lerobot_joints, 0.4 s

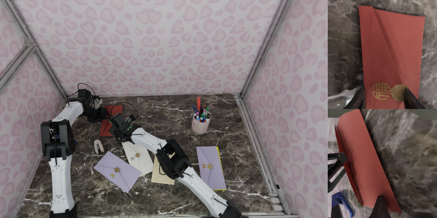R joints 47 160 140 -25 1 80, 466 206 15, 48 51 -72, -35 -64 -69, 0. L joints 4 143 119 -48 22 -3, 555 279 25, 31 -36 -88, 1 -92 38, 55. Camera -106 -57 917, 63 -1 -78, -2 -100 0
{"right_j1.pos": 47.4, "right_j2.pos": 160.3, "right_j3.pos": 140.1, "right_j4.pos": -24.9, "right_j5.pos": 0.7, "right_j6.pos": 79.8, "right_grip.pos": 0, "left_j1.pos": 4.1, "left_j2.pos": 142.6, "left_j3.pos": 118.6, "left_j4.pos": -47.6, "left_j5.pos": 22.3, "left_j6.pos": -3.5, "left_grip.pos": 61}

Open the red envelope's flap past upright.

{"right_j1.pos": 47.3, "right_j2.pos": 160.8, "right_j3.pos": 139.1, "right_j4.pos": -25.5, "right_j5.pos": 0.3, "right_j6.pos": 80.1, "right_grip.pos": 0, "left_j1.pos": 9.8, "left_j2.pos": 147.3, "left_j3.pos": 122.5, "left_j4.pos": -50.0, "left_j5.pos": 43.3, "left_j6.pos": -3.2, "left_grip.pos": 58}
